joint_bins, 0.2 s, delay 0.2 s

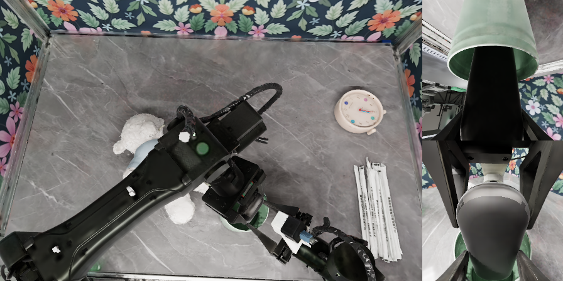R joints 37 34 11 8 -19 -5, 188 -97 168, 53 80 -27, 83 -55 0, 55. L joints -48 115 113 -78 37 -107, 205 -70 209, -36 -50 -79, 82 -57 -1, 61. Camera 156 0 762, 31 2 -95, 4 -100 -1

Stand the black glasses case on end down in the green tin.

128 128 128 128 128 128 146 125 127 121 135 119 126 52
